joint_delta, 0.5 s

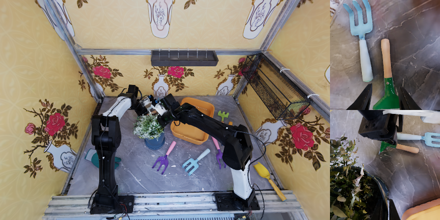R joints 42 120 107 -39 -6 -4, 396 77 164, 38 48 -79, 75 -66 -4, 8. L joints -7 130 111 -46 17 47, 524 184 88, 34 -34 -88, -83 -55 -11, 36. Camera -60 56 796, 64 -2 -77, -2 -100 0

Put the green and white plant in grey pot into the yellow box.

R500476512502489507492 L500500500500500500501
